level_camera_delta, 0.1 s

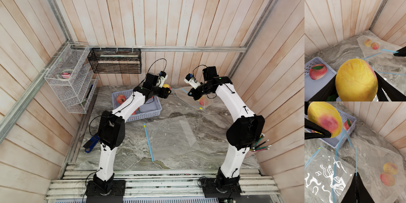R 241 646 590, -43 80 42, 70 0 72, 1. L 89 650 628, 61 54 58, 76 -20 -62, 72. Camera 882, 1 77 63, 100 -1 0

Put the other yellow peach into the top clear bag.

R500500500500500500499 L521453483517510492496
